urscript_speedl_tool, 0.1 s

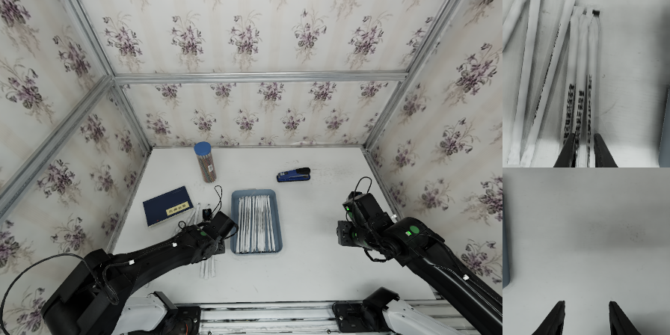R 292 623 268, 3 89 46, 100 0 -7, 40. L -149 757 281, -12 92 38, 98 6 16, 16. Camera 789, 0 76 65, 100 0 0

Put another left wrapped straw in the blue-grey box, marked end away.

speedl(in_tool([0.000, 0.000, 0.000, 0.00, 0.00, 0.00]), a=5) # right
rq_move(142) # right
speedl(in_tool([0.000, 0.000, 0.000, -0.02, 0.02, 0.02]), a=5) # left
rq_move(210) # left
